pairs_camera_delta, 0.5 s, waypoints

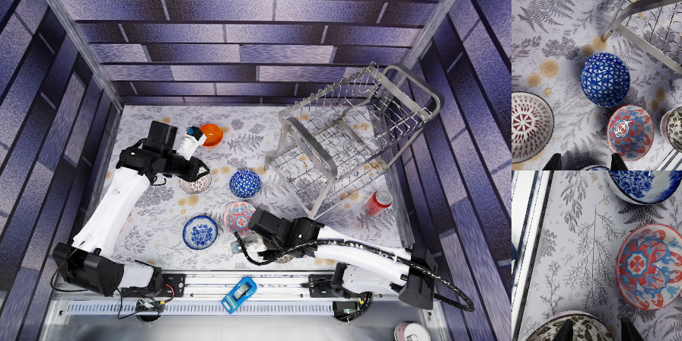R 4 215 845, -43 27 86, -21 -96 20, 35. L -166 -5 851, 51 10 86, 79 34 -51, 37. Camera 980, 1 -46 -89

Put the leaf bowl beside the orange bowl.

R: position x=+60 y=+64 z=-13 rotation rx=+2.3 ry=+11.8 rz=+24.4 grip=+1 | L: position x=+0 y=+0 z=+0 grip=-1
